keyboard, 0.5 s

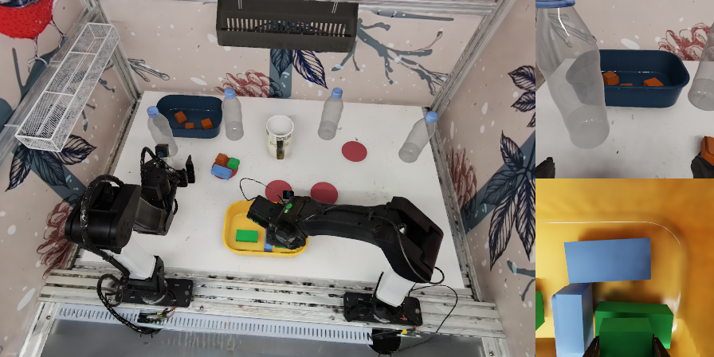R 56 888 357, 0 97 25, 100 1 -6, 31. L -280 830 586, -2 22 98, 100 2 1, 91. Camera 946, 1 85 53, 100 -1 0

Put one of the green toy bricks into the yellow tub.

R> d1 f6 s1 x31
